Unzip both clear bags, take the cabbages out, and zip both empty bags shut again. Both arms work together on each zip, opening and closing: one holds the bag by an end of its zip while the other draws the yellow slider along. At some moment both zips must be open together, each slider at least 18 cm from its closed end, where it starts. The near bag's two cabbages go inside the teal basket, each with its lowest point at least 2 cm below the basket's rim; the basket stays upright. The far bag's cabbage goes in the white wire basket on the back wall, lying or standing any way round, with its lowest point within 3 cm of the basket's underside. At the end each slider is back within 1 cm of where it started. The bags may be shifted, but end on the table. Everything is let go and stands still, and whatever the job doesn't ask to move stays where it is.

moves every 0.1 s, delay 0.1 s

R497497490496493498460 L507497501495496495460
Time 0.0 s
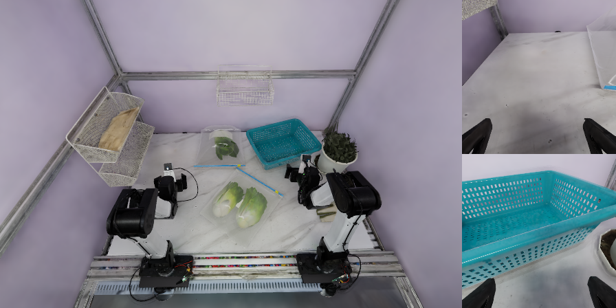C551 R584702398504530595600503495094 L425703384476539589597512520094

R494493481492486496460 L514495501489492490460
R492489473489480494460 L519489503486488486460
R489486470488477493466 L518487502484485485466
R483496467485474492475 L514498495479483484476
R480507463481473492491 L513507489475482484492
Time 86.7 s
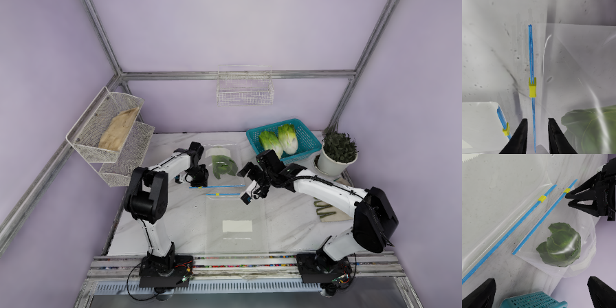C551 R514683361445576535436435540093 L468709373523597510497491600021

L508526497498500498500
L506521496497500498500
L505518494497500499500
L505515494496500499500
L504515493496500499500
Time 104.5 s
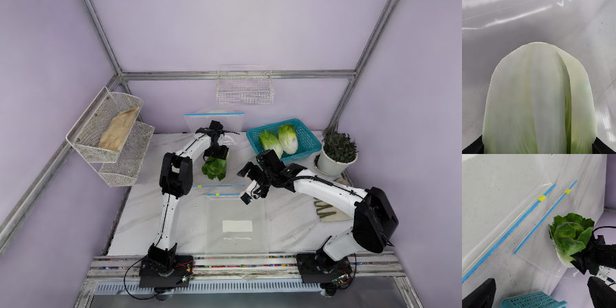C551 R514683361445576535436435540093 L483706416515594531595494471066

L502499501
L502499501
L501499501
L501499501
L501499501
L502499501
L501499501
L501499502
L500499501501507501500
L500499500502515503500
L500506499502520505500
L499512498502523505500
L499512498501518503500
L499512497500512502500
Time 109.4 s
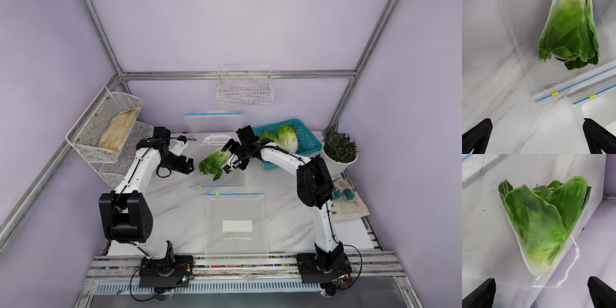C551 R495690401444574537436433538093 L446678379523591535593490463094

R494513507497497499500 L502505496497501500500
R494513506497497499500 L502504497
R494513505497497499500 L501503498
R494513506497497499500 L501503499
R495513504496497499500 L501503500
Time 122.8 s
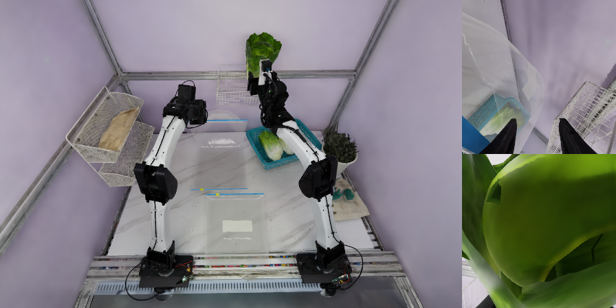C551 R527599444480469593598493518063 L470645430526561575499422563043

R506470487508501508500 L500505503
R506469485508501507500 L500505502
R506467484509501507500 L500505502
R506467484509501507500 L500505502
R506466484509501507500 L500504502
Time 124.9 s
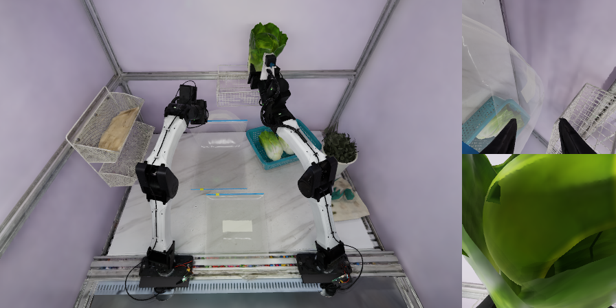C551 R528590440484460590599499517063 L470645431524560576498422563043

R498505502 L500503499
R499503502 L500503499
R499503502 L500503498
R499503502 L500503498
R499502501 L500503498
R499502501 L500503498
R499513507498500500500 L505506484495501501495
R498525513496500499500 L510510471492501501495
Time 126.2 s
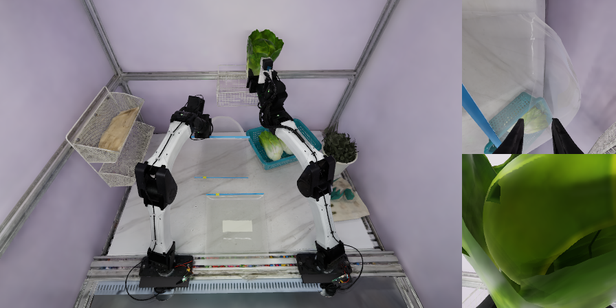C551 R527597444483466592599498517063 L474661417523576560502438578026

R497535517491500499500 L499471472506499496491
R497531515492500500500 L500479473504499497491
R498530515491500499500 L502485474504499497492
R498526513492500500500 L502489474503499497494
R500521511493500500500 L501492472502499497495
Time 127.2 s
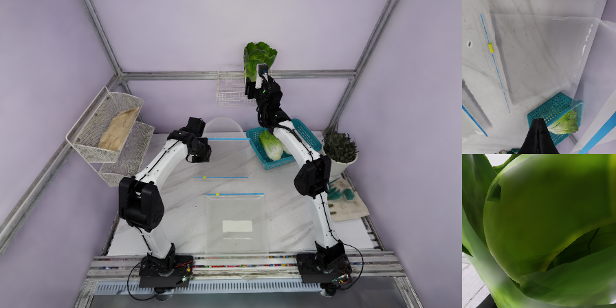C551 R526609449482481597598497518063 L472675390521587545501454589000

R500513506497500501500 L504502484502500495500
R500511506498500501527 L506505486502500495500
R500509505498500501527 L506507488502500495500
R500509505498500501515 L507508489502500494500
R499508504 L507510492502500494500
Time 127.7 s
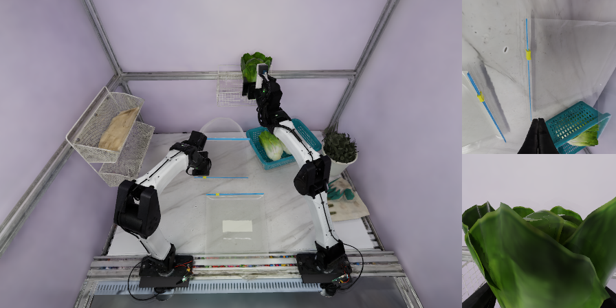C551 R526611450482483597598498518089 L472688379520591535501464593000

R499505502 L507511494502500494500
R499503501 L508511496502500494500
R500503501 L508513499502500494500
R499503501 L508517502501499494500
R499503501 L508515504501499495500
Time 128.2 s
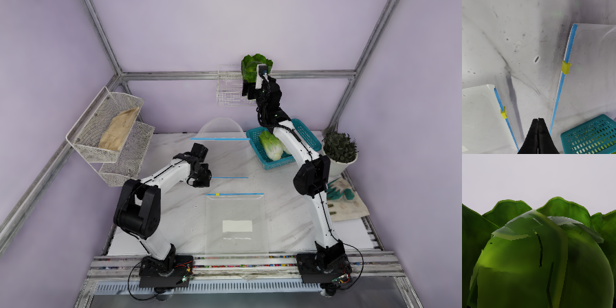C551 R526611451482484597598499518089 L471701372521594527500472596000

R505504487 L508517506501500495500
R510505473 L508516508501500495500
R513505465 L508513509501500495500
R515498460 L507510510501500495500
R516491457503500502500 L507508511502500496500
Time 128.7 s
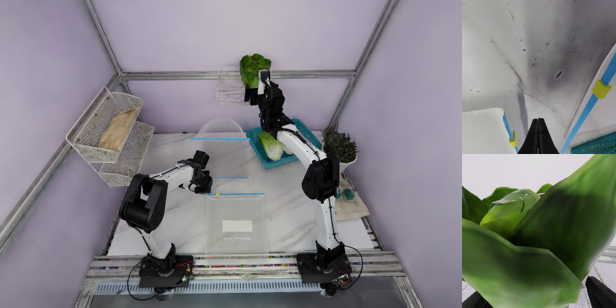C551 R529616444482488598598497518089 L472712370521595521500479598000

R517486457504501502500 L506505510502500496500
R516483454506501503500 L506500510503499496500
R513482451507501503500 L505495510504499496500
R510479455508501503500 L505492510504499496500
R502479454507496499495 L502482508504500496500
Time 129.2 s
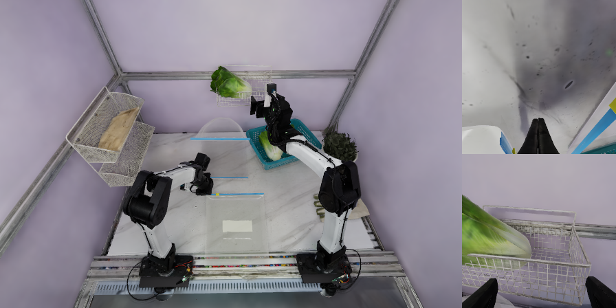C551 R534623431482493598598496518089 L472717370522596519500481598000

R498483453506491495495 L499473505504500497500
R497489457505490493491 L499470504504500497500
R490494458504487491491 L496463505505500496521
R483501460503486489491 L494460508506500496521
R480506460502485488491 L493460509506500496513
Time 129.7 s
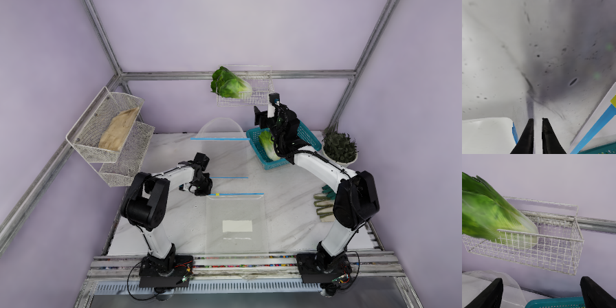C551 R534626418474496597596490525077 L471714367522596517499483599014

R479509460502484487491 L487465510503500496500
R479511459501484487491 L481470509499501496500
R481511460501485487491 L478474509498501496500
R480512459501484487491 L475479507496502496500
R480514459501484487491 L474485504494503496500
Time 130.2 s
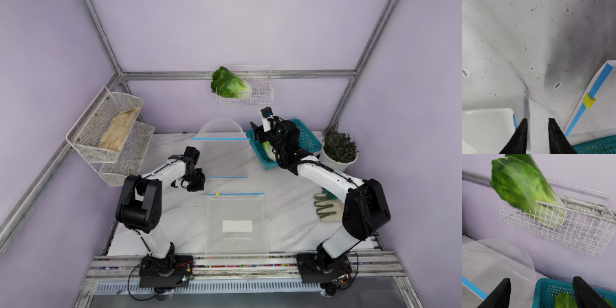C551 R527636407458506591588478542060 L463707369523596514496486599021

R481514460501485487491 L474489503493503496500
R481516460500485487491 L473490503492504496500
R481517459500484486491 L473489503492504496500
R483516461500485487491 L474488503493504496500
R482518460500484487491 L484488502496503497500
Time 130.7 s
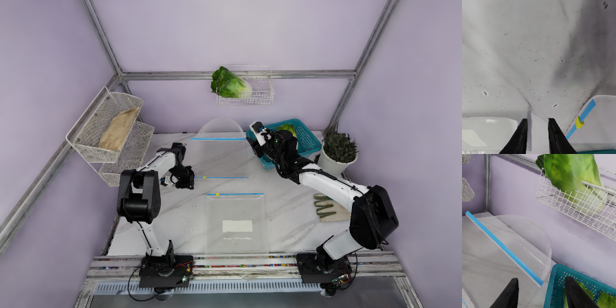C551 R520646395445518582575467557044 L451707369525597502496499600021

R482520460499484487491 L494488501499503497500
R483519462499485487491 L501488502501503497500
R481521463499484487491 L502488505503502497500
R480522464499484487491 L502488507503501498500
R482521467500485488491 L502489508504501498500
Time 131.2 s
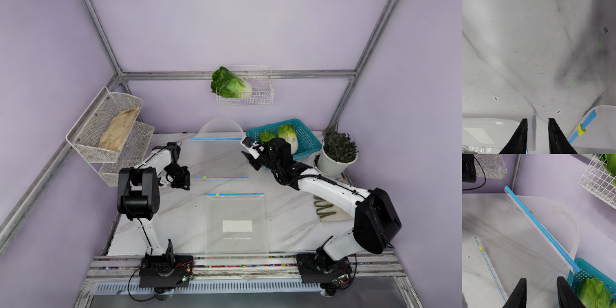C551 R513657384437533570558460571028 L448707368526597497498504600021

R480524469499485488494 L501490507503501498500
R477528471499485488500 L501493504
R476531474498486488500 L500496502
R473534477498487488500 L500498501
R472531480499488490500
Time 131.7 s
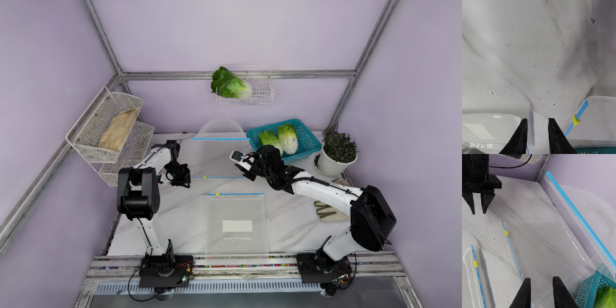C551 R504668375432546558540456581021 L448705370528596498499502600021

R469527482500488491500
R478511488501491495500
R477508492502492496500
R474509494502492496500
R466518492501490494500
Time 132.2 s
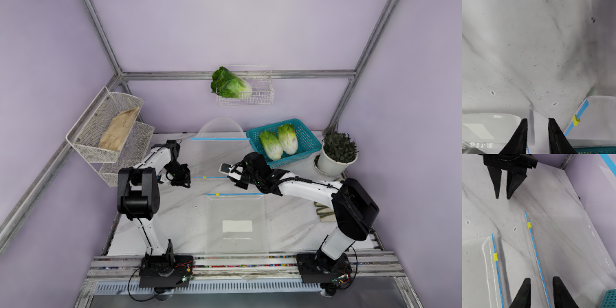C551 R495681371433556548526457587021 L448705370528596498499502600021

R474515491501491495500
R476516492501492495500
R474514493501491495500
R468516494501490494500
R473514492501491495500
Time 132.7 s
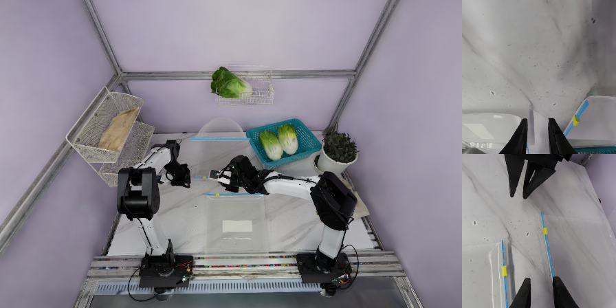C551 R484691369434563540514458590021 L448705370528596498499502600021

R479513491501492495500
R482510492501493496500
R481507493501493497500
R483507493501494497500
R486505492501494497500
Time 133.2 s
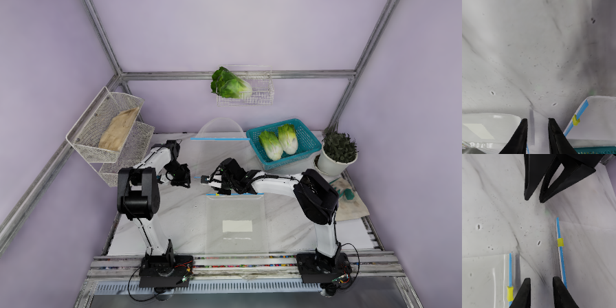C551 R477699368436568535505459591021 L448705370528596498499502600021

R489503493501495498500
R490502493501495498500
R490501494501495499500
R489501494501495499500
R489502493501495499500
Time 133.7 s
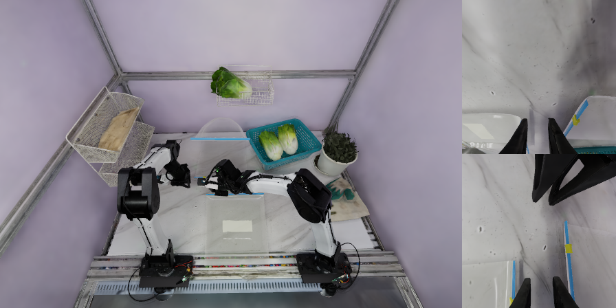C551 R474702368437570532502459591021 L448705370528596498499502600021

R491500493501495499500
R493498493501496500500
R495496493501496500500
R495495494501496501500
R495494494501496501500
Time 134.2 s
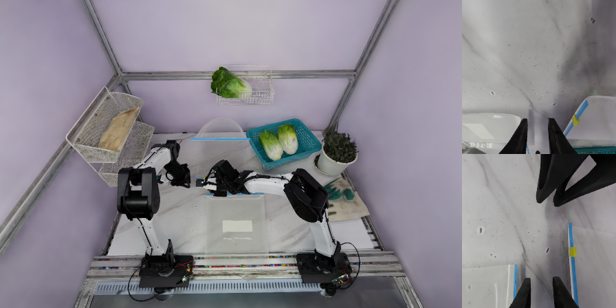C551 R472704368438572531500460592021 L448705370528596498499502600021

R495494494501496501500
R495494494501497501500
R496495495
R497496497
R499496500
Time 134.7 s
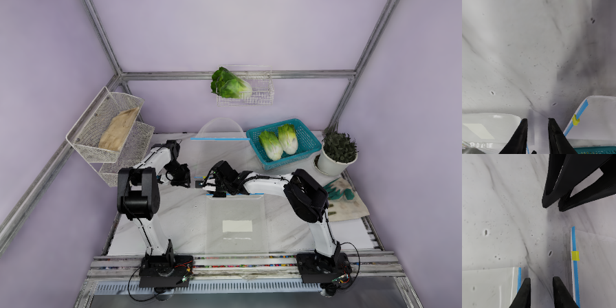C551 R471703366437571530497459591021 L448705370528596498499502600021

R500496501
R500496501
R500496501
R500497501
R501497501
R501497501
R500497501
R500497501
R500497501
R500497501
R501497501
R507496501 L504486503505500500516
R513495501 L508472506509500501516
R518496500 L512459509513500501509
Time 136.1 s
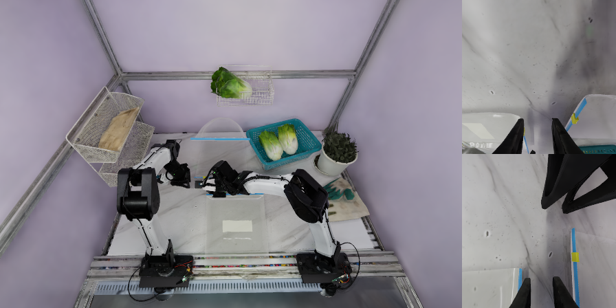C551 R471702366436571530497459591021 L448703370528596501499500600032

R516501499 L511468508510499501500
R517504500 L513471505509500500500
R518506499 L513474503507499500500
R521505498 L515467505509499501500
R516503499 L512473505508499501500
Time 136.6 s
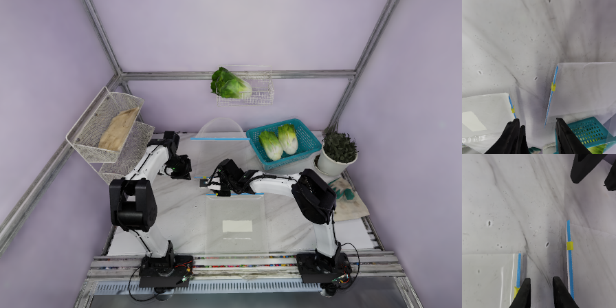C551 R477700366436571530497459591021 L452688374527595517499482598037

R515501499 L512471507509499500500
R516501499 L512472508509499500500
R520503498 L515468511511500501500
R522502499 L518464516513500501500
R522502499 L519463520514499501500
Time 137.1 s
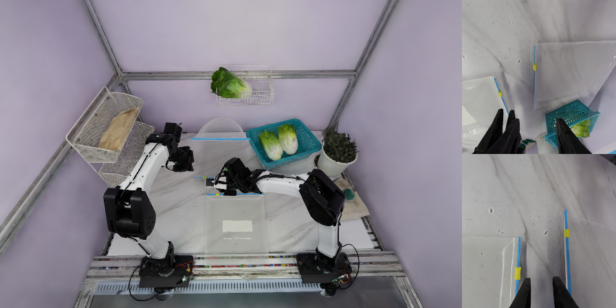C551 R483699366436571530498459591021 L457675377527591531500468595037

R520502498 L517468522513499500500
R513503498 L518473528512499500500
R508505498 L520477533511499500500
R504507497 L523480539511499501500
R504508497 L518493532506499501500
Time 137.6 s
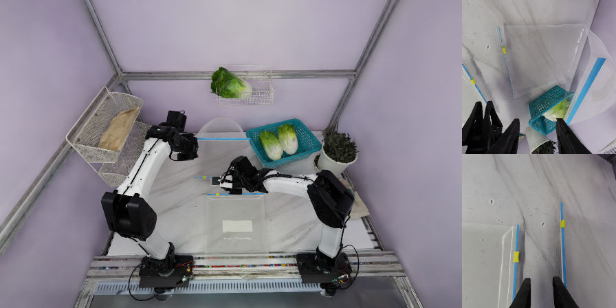C551 R488697367436570531498458591021 L463660385527584547500452587037

R504508497 L517500534506499501500
R504508498 L518500538507499501500
R503506499 L522497542509499501500
R501503500 L522506541507500500500
L518516535504499500500
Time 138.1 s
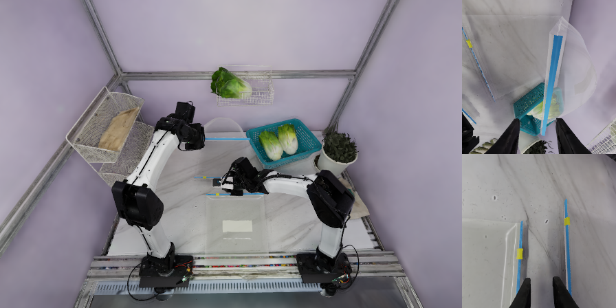C551 R489699366436571530497459591021 L469655397526580554500444583037

L514523531
L513522527
L512516522
L511512519
L511512518
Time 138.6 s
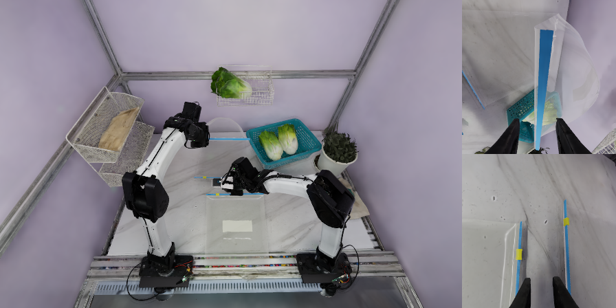C551 R489699366436570530497459591021 L472661404525580555500443582037

L511513517
L511516517
L511517516
L511516516
L511515514
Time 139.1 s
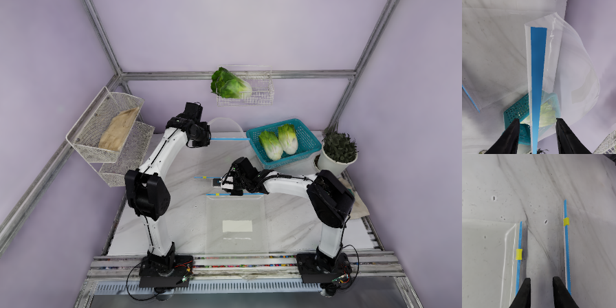C551 R489699366436570530497459591021 L473662407525579556499442582037

L510514512
L509512511
L508511510
L508512509
L508512509
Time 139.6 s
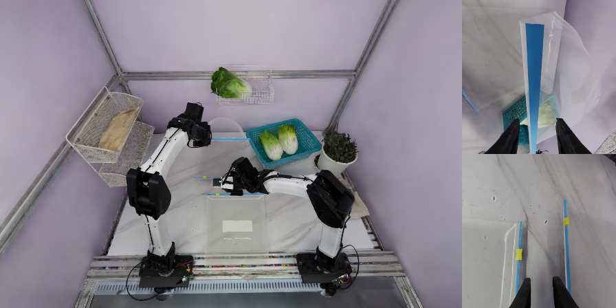C551 R489699366436570530497459591021 L474663408525579557499442581037

L507511507
L504506505
L501502502
hold
hold
